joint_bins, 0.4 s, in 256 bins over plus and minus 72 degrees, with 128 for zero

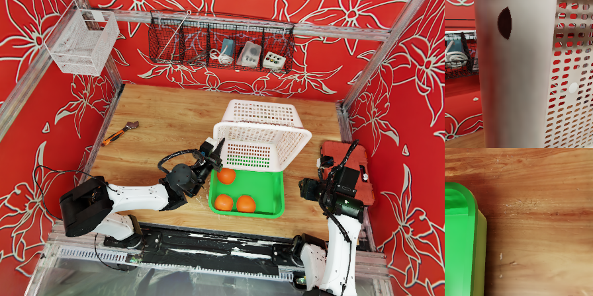R joints -14 45 42 -55 -17 -7, 213 -306 162, 59 16 -79, 2 -98 -19, 60. L joints -58 79 32 60 -32 12, 282 16 288, 89 -43 18, -42 -90 -8, 9. Camera -154 -16 971, 51 3 -86, 10 -100 2

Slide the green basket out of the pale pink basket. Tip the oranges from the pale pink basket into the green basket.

128 128 128 128 128 128 165 129 120 129 115 129 123 0
